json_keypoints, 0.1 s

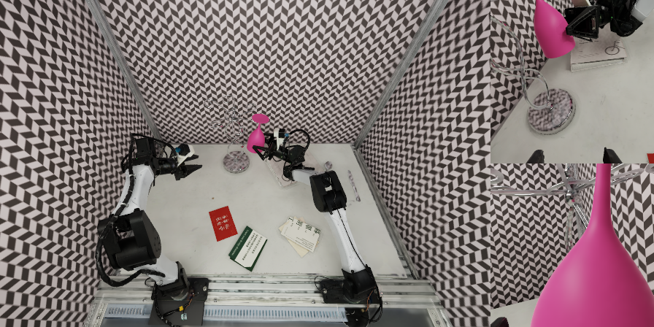R 564 16 209, 30 90 32, 96 -27 -12, 92. L 392 259 268, 47 -80 -38, -88 -40 -26, 41. Camera -99 52 871, 63 3 -78, 2 -100 -2
{"right": {"points": [529.0, -91.9, 169.9, 510.8, 31.0, 215.9, 618.1, 0.8, 201.9]}, "left": {"points": [335.6, 354.9, 313.3, 365.2, 246.9, 260.3, 419.3, 271.5, 276.0]}}

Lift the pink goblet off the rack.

{"right": {"points": [531.2, -88.2, 149.1, 516.7, 35.0, 195.7, 623.1, 3.1, 177.0]}, "left": {"points": [335.6, 354.9, 313.2, 365.0, 246.8, 260.2, 419.3, 271.5, 276.0]}}
